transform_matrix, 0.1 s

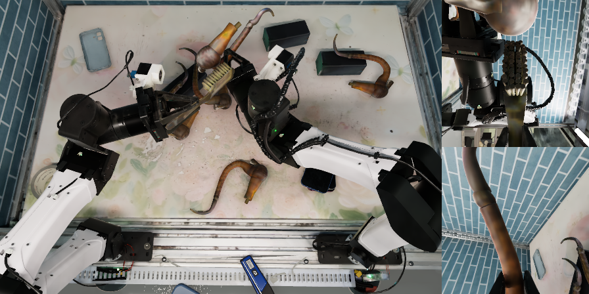R 395 15 245, 93 37 -6, 5 -28 -96, 17. L 240 84 314, 26 -96 6, 7 8 99, 14. Camera -30 22 843, 34 2 -94, 1 -100 -1
right matrix: 0.375 0.045 0.926 0.395 -0.886 -0.276 0.373 0.015 0.272 -0.960 -0.063 0.245; gripper: 0.017
left matrix: 0.964 0.071 0.258 0.240 0.252 0.081 -0.964 0.084 -0.089 0.994 0.060 0.314; gripper: 0.014

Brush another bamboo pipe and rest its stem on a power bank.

right matrix: 0.372 0.047 0.927 0.395 -0.887 -0.277 0.370 0.016 0.275 -0.960 -0.061 0.245; gripper: 0.000
left matrix: 0.963 0.073 0.261 0.241 0.255 0.081 -0.963 0.085 -0.092 0.994 0.059 0.314; gripper: 0.000
